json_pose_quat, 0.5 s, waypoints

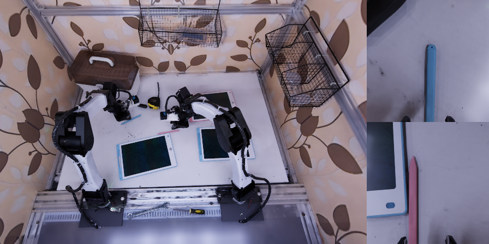R 351 -8 46, -6 55 -84, 99 13 2, 28. L 414 237 43, 15 -28 -95, -87 -50 1, 26. Camera -117 -44 930, 48 -2 -88, -3 -100 0
{"right": {"position": [0.351, -0.008, 0.046], "rotation": [0.210, -0.629, -0.723, -0.196], "gripper": 0.028}, "left": {"position": [0.414, 0.237, 0.043], "rotation": [0.084, 0.855, -0.493, 0.136], "gripper": 0.026}}

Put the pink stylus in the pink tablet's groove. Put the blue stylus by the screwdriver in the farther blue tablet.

{"right": {"position": [0.341, -0.004, 0.045], "rotation": [0.229, -0.621, -0.726, -0.187], "gripper": 0.027}, "left": {"position": [0.416, 0.236, 0.041], "rotation": [0.087, 0.854, -0.495, 0.136], "gripper": 0.027}}
